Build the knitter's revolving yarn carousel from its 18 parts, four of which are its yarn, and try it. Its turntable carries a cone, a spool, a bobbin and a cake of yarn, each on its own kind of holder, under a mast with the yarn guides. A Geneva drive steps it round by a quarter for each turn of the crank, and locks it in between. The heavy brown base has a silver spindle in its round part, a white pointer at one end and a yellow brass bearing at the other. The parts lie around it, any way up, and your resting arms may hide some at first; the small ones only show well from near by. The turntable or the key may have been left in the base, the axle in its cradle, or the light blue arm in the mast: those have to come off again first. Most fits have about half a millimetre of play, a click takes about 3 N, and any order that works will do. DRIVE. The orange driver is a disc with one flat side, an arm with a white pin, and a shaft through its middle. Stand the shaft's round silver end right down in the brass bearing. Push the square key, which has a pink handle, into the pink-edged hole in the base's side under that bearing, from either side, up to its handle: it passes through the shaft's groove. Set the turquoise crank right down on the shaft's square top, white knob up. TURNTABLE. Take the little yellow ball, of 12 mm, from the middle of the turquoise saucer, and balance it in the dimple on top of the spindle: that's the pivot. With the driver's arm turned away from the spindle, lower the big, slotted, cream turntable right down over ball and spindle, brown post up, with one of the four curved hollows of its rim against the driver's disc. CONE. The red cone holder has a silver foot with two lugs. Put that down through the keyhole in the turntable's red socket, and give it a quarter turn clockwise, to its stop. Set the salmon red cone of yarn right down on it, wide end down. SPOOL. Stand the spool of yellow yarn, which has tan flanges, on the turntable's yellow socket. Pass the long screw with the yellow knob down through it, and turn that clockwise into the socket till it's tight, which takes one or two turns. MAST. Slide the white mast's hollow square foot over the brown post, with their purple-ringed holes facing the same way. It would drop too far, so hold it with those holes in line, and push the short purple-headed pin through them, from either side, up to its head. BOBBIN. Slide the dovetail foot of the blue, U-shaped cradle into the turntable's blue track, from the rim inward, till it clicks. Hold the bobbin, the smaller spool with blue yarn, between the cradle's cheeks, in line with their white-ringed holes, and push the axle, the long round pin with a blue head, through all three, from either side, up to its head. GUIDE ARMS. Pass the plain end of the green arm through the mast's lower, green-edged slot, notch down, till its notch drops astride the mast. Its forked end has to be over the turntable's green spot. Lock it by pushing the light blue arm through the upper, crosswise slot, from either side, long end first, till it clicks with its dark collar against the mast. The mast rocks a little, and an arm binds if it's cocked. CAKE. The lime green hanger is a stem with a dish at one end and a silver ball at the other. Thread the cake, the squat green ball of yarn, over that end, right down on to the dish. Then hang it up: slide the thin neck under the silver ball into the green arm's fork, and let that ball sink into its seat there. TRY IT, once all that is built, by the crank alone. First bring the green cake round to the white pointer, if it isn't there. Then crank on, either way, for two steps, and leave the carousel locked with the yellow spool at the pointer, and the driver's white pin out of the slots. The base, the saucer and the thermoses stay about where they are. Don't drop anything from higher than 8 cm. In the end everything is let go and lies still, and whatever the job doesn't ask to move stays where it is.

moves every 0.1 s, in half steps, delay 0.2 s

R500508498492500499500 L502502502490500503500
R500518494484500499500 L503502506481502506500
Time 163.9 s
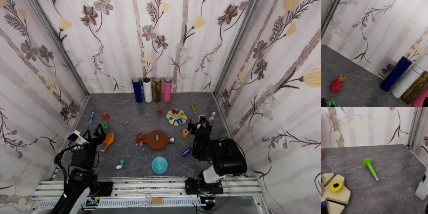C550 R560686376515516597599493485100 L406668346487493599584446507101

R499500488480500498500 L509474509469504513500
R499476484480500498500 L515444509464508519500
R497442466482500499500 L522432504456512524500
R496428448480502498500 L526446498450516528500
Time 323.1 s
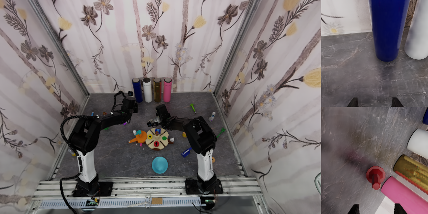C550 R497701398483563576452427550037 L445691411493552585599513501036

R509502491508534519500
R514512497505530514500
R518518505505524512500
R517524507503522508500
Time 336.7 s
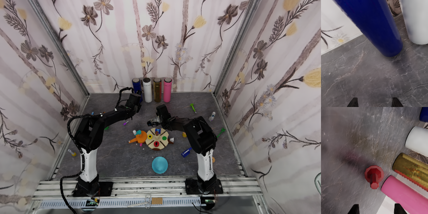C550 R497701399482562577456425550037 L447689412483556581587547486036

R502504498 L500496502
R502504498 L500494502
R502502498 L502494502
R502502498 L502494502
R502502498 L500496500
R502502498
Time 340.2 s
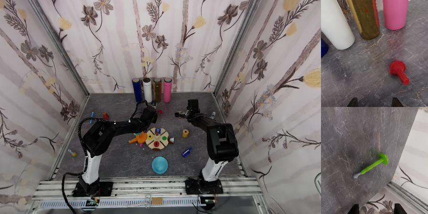C550 R554692400517564575481427566037 L483697396514552584594520472036

R542482481506512500500 L525530490496506498500
R539478485506512500500 L525524492498506498500
R531476489508510501500 L525520490
R529478488506510500500 L525518492
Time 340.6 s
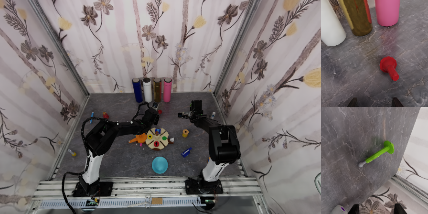C550 R559692398520564574484428567037 L485700395516552584594518471036

R527480488506508500500 L523516494498504498500
R527480488506510500500 L520514496
R527482486506510500500 L520510496500504496500
R521482488506508500500 L520506498
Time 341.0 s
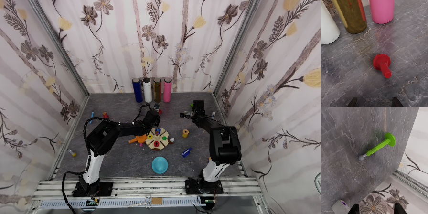C550 R562691398522564574486428567037 L487702393518553583594517469036

R517482489506506500500 L518504498
R513480493506506500500 L514506497
R511480493506504500500 L512506499
R509480493506504500500 L512508497
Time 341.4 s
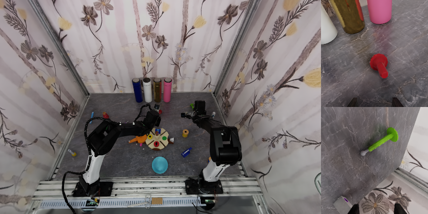C550 R564692397524564573487428568037 L488702393519552583594515469036

R509480493506504500500 L510508497
R506482495506504500500 L510506497
R506490499 L508502499
R504498498 L504496502
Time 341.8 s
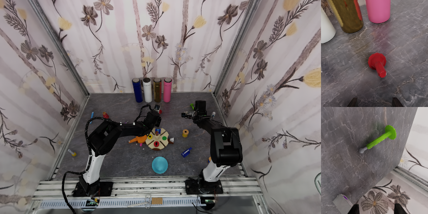C550 R565690396524563574487427567037 L489703393519553583594515468036

L502494504
L502496504
L500498502
hold
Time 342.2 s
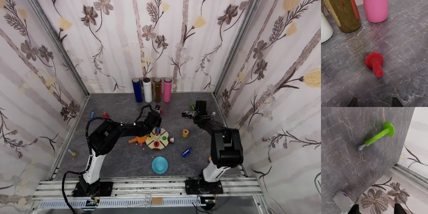C550 R565689396525563574488426566037 L490703393520552583593515468036

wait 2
L505508506491488511500
L513512513480476518500
L513516515476470526500
L498528502471468530500
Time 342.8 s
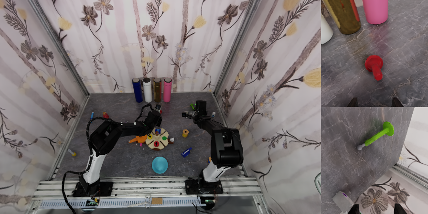C550 R565689396525562574488426566037 L492702395519553583594515469036

L478546504478476526500
L465556511486482521500
L467552515493490515500
L472534522499492510500
